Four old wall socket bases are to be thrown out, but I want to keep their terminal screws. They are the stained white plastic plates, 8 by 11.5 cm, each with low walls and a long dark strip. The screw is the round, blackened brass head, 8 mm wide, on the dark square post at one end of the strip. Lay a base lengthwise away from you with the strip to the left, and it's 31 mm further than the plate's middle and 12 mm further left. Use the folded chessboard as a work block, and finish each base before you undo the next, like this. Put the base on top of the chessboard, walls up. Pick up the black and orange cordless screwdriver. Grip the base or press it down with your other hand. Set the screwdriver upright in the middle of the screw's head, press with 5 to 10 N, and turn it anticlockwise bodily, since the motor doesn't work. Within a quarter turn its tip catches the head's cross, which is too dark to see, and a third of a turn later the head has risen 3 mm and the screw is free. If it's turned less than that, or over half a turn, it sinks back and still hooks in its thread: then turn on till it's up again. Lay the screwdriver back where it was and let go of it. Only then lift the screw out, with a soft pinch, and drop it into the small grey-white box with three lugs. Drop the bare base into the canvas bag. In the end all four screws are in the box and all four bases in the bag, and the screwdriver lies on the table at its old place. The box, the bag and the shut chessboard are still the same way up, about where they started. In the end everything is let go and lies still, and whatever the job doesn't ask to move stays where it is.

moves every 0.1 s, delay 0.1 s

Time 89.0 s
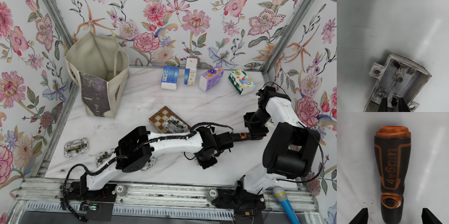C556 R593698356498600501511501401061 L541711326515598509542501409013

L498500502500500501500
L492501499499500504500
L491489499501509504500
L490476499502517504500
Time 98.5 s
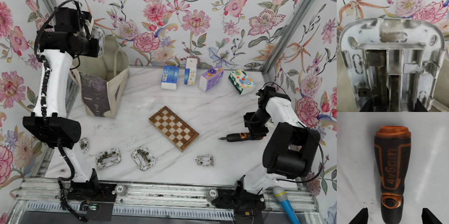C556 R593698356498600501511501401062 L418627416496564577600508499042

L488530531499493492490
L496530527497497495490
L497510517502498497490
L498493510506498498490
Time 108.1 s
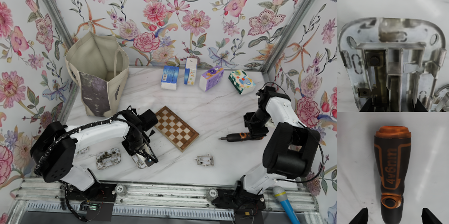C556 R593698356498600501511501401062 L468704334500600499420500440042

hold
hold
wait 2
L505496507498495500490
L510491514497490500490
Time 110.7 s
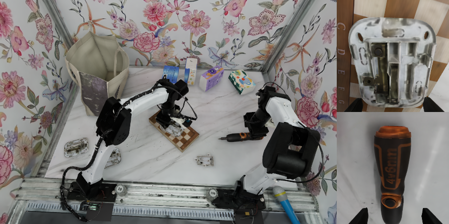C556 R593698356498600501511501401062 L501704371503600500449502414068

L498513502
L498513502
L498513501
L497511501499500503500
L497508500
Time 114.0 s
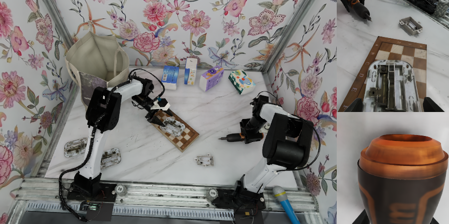C556 R594715357499600501510501401056 L502697369578544455450500413068

R500499500499500500460 L502499501
R500499501500500500462
R500499502501500500462
R500499502501500500462
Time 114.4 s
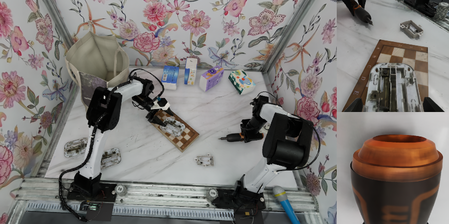C556 R594715357499600500510500401039 L503697369579541455450500413068

R499499497498500501490
R497499492496499501490
R498488492496500501490
R498477492497500501490
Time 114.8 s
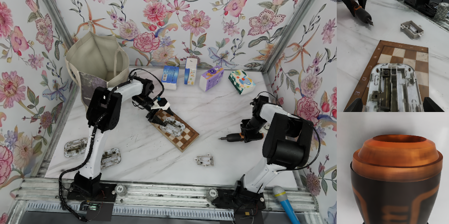C556 R594715357499600500510500401039 L503696369579541455450501413068

R499468497499500500490
R501460505504500499490
R502465507505500499490
R501472505505500499490
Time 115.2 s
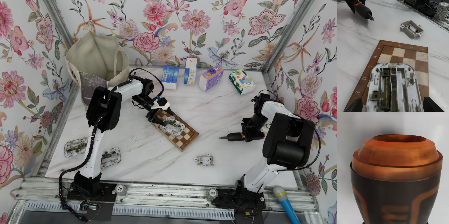C556 R594709356498600498510498401039 L503696369579541455450501413068

R500480501503500499490
R500484500
R500484501503500499490
R501484502504500499490
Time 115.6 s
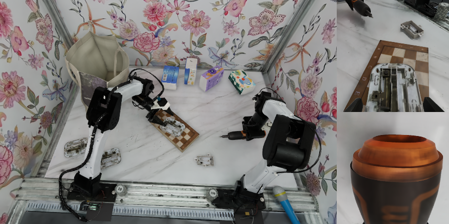C556 R594708356498600497510498401039 L503696369579541455450501413068

R501485503504500499490
R501489503503500499490
R501495502
R500500500
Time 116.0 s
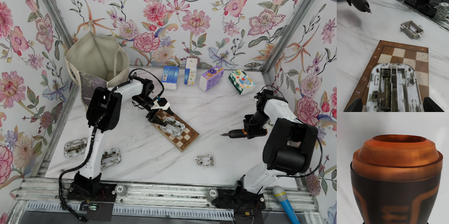C556 R594704357499600501510501401039 L503696369579541455450501413068

hold
hold
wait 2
R500493504503493491490 L500505501500500500500
R500485508507487483490 L501511502501500499500
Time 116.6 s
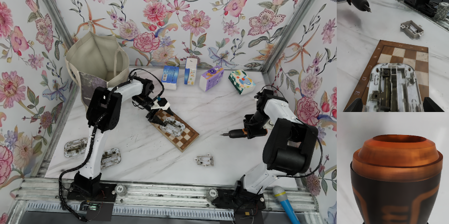C556 R595704356500600500510500401039 L503696369579542455450501413068

R486466515517476473490 L501516502
R472451521525468468490 L501520501
R458437525534465465490 L500522499
R454428530540466465490 L499522496498499500500
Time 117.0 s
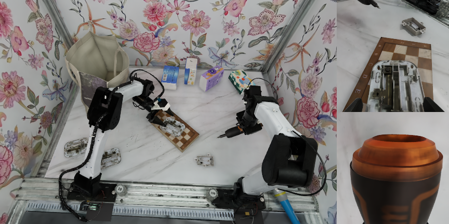C556 R583690360522594524542513410039 L503700370579542455450502413068

R451421533548470466490 L500517497
R448414535554474469490 L500512498
R446411529559481470490 L500508499
R445407523562486473490 L500506498
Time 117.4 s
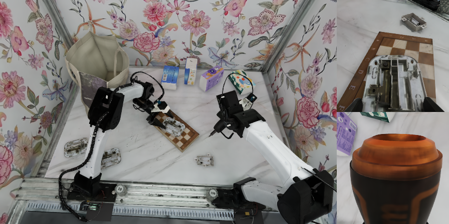C556 R562669366527565571579528445039 L503703370579542455450502413068

R444425510557496472490 L500506498
R444441498551504473490 L500505498
R433473493538511473490 L500503499
R418502490527514472490
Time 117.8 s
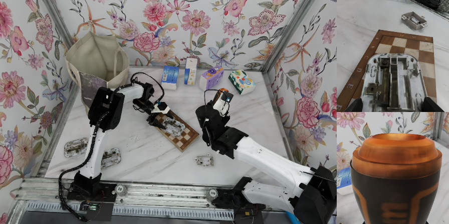C556 R544656369527524593593520468039 L503704369579542455450501413068

R415518491519514476490
R416530492512514481490
R431530492509513488490
R448522495507510496490
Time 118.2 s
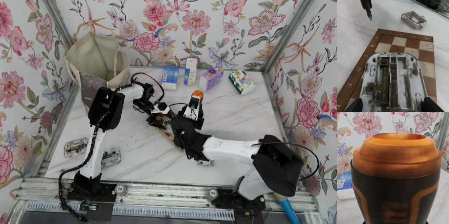C556 R519667371535506593594493465039 L503704369579542455451501413068

R484498497508509505490 L501499500500500500462
R507479501509510512490 L501499500500500500462
R508483501507507511490 L501499499500500500479
R504492501504504508490 L500499500500500500489
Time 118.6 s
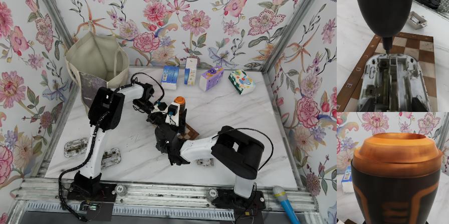C556 R515667370540502592591495460039 L503704369579542455451501413042

R501497501503502506490 L500499500500500500489
R499499502502501505490 L500499500500500500489
R499499502502500505490
R499499502502499504490
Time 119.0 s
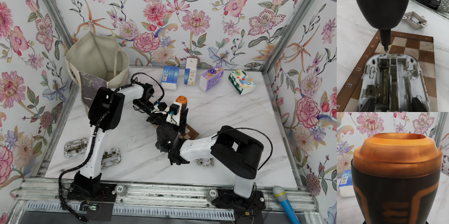C556 R516667370542502591591496458039 L503704369579542455451501413042

R499499501502499504490 L501500502
R499499500502499503490 L502500504501499499490
L503500506502497499490
L503500508503495499490
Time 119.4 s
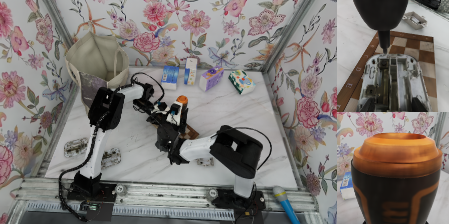C556 R516666370542501591591501458039 L503704369580541456451500413042

L502500505503493499490
L500501503504492501490
R500502500 L498501500504492503490
R500503500 L497501499503492504490
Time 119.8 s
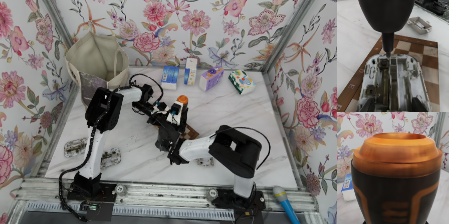C556 R516665370542501591591502458039 L503704369584537461458500409042

R500503500 L497501499503494504490
R500503500 L496501498502495504490
R500502500 L497501501503496504490
R500502500 L497501501502497505490
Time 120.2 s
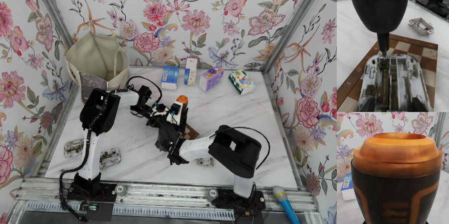C556 R516666370542501591591501458039 L503704367586537465462500407042

L498501503502498505490
L497501503503499505490
L497501503503499504490
L497501503503499504490
